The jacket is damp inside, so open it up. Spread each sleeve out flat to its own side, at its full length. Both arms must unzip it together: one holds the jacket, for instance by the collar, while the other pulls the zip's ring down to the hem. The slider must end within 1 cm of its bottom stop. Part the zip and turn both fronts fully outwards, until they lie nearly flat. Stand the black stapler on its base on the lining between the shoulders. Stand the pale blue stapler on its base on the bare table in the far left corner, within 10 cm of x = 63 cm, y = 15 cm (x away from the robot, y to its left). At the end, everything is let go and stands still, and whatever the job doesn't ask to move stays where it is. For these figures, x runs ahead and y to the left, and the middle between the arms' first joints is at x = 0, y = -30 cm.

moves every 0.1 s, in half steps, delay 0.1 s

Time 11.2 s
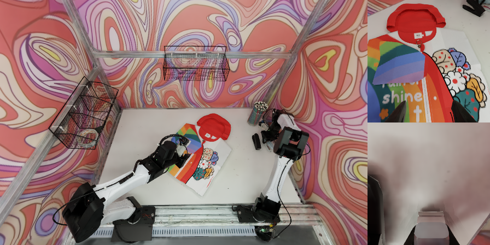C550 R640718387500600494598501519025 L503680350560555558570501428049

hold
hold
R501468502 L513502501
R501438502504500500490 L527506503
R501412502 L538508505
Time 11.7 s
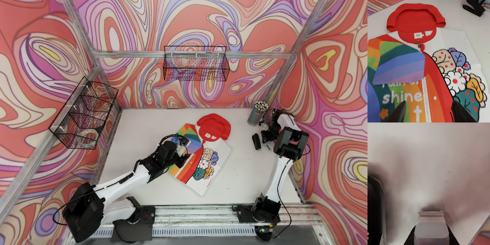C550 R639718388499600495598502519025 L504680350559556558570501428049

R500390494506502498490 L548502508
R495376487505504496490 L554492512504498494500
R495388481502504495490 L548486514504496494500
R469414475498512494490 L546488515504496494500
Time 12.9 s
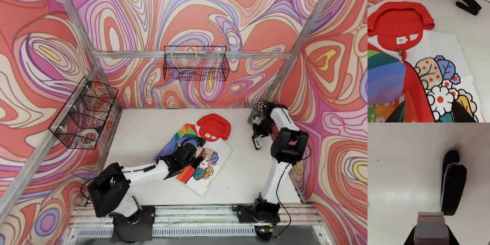C550 R614698383495600497600505496025 L523686350559558557569502427049

R430480479500536489490 L547498510502496493500
R432480479499538492490 L548498509502496495500
R435482480499538492490 L550498509502498495500
R435482480499538492490 L535496508502498495500
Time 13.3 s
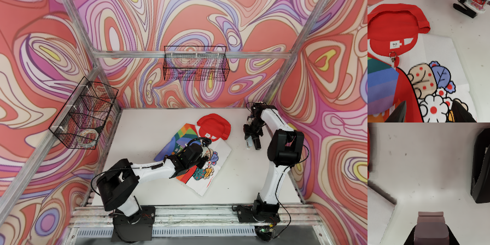C550 R599697380495600497598505481025 L530687351559558557569502427049

R432484479498538490490 L520494507502496495500
R432482479498538490490 L510492505502496495500
R432482479498538490490 L510492505
R432482479500540489490 L510492505
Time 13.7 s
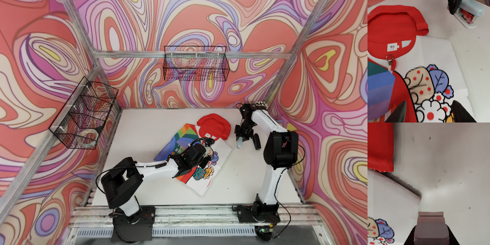C550 R584697377494600496594504466025 L532687352558557557569502428049

R435484480500540489490 L510494505
R435484480500538489490 L508496503
R435484482501538491490 L505498502
R442486481501538491490
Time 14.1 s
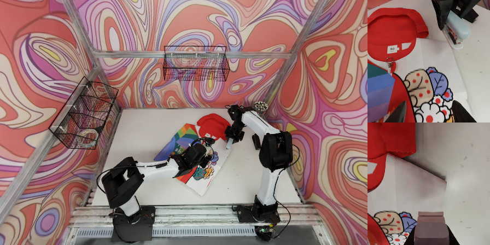C550 R570696374494600495587503451025 L533686352559556558570501428049

R465484487501530491490
R475484490500526489490
R482484492500522489490
R483484496502520489490
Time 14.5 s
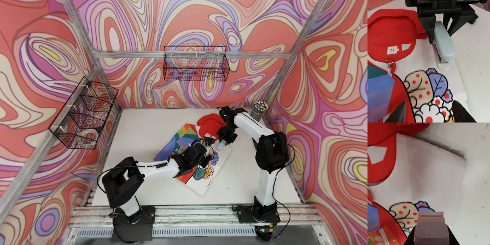C550 R560696371493600495580502440025 L533686352559556559570501428049

R483484496502516489490
R489484498503514490490
R494484502503512490490
R500484504503510490490
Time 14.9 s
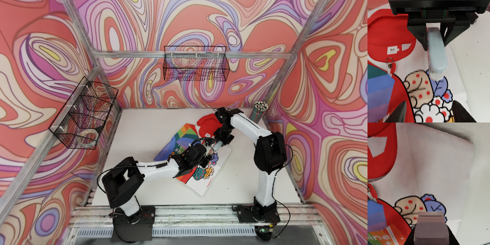C550 R555696370493600494575501434025 L533686352559556559570501428049

R500484504504508488490
R497486503504508488490
R499488503502506489490
R507490506502504489490
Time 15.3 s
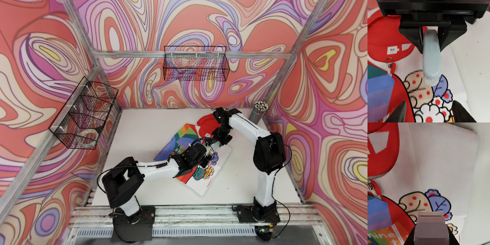C550 R552696369493600495573502431025 L533686352559556559570501428049

R514490508502502489490
R515492507502502489490
R517494506501500487490
R517494506501500487490
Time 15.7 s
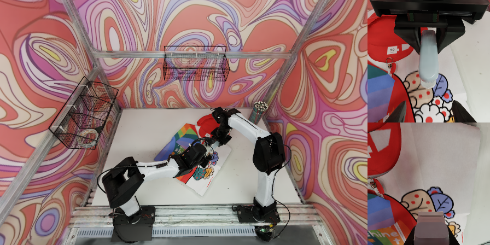C550 R551695369492600495571502430025 L533686352559556559570501428049

R515496505500500489490
R515502501500500489490
R513508499499500492490
R508506499
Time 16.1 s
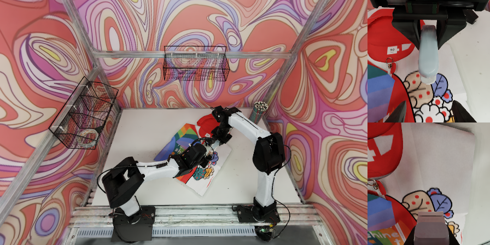C550 R552693370495600497571501430025 L533686352559556559570501428049

R504506499
hold
hold
hold
